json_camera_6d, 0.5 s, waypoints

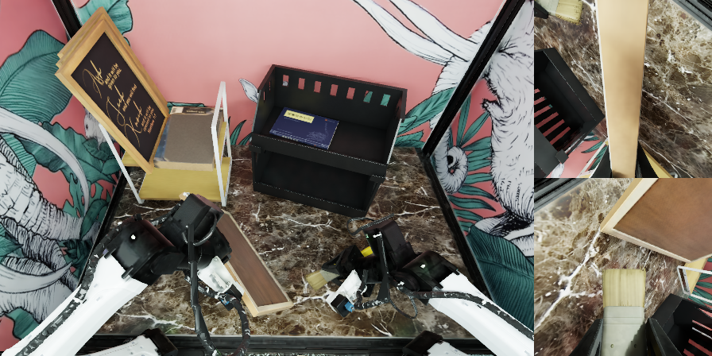R 159 233 759, -62 30 73, -58 -79 -17, 37. L -94 173 675, 36 30 88, -74 67 7, 14. Camera 880, 0 -63 -77
{"right": {"position": [0.159, 0.233, 0.759], "rotation": [-0.529, 0.530, -0.663, -0.583, -0.794, -0.170], "gripper": 0.037}, "left": {"position": [-0.094, 0.173, 0.675], "rotation": [0.567, 0.682, -0.462, -0.742, 0.666, 0.073], "gripper": 0.014}}

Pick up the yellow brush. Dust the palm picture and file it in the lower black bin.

{"right": {"position": [0.239, 0.215, 0.741], "rotation": [-0.786, 0.274, -0.553, -0.327, -0.945, -0.004], "gripper": 0.000}, "left": {"position": [-0.028, 0.121, 0.670], "rotation": [0.781, 0.561, -0.276, -0.490, 0.823, 0.288], "gripper": 0.000}}
